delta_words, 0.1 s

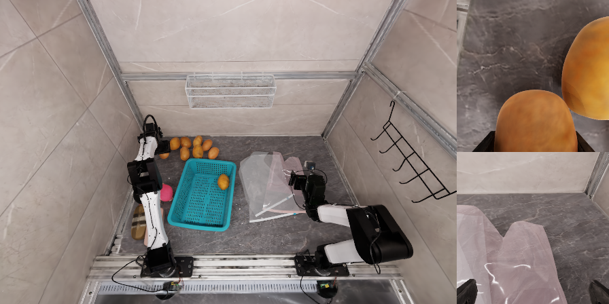R 357 757 504, 13 32 94, 99 -5 -12, 92. L -388 830 714, -6 89 45, 98 -3 19, 58. Camera 879, 0 76 65, 100 1 0

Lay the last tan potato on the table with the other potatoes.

R right 0 L left 18 up 4 away 18 tipaway 5 ccw 3 tipleft 4 close 4
